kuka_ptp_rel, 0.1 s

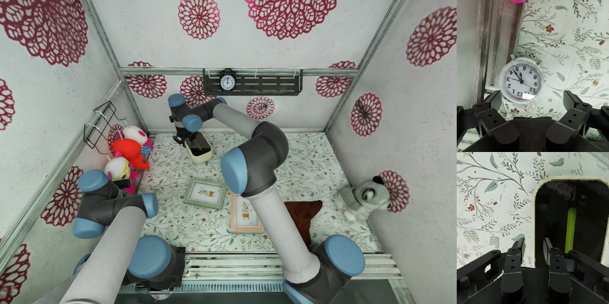R joints -144 -38 52 -104 -90 8, 582 281 93, 0 0 -100, 47 -88 0, 27. L joints -169 -120 154 -123 -90 0, 182 479 80, 0 0 -100, 19 -98 0, 85. Camera -129 59 876, 64 -1 -77, -1 -100 0

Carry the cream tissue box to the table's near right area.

R: PTP_REL {A1 0.00, A2 0.04, A3 0.08, A4 -0.12, A5 0.00, A6 0.00}
